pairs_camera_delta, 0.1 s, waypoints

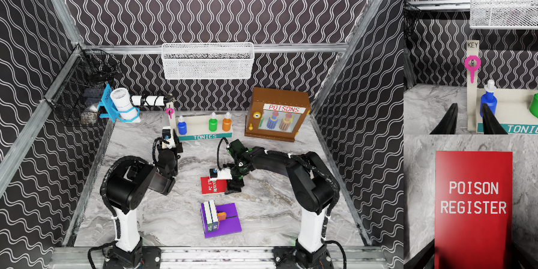R 105 219 940, -41 60 68, -11 -78 62, 80. L -138 -8 918, -10 -83 56, 100 -9 4, 32. Camera 888, -1 -62 -78

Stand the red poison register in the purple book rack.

R: position x=+0 y=-17 z=-21 rotation rx=+0.0 ry=+0.1 rz=+0.0 grip=-14 | L: position x=+0 y=+2 z=+1 rotation rx=-4.3 ry=+5.5 rz=-4.3 grip=-1
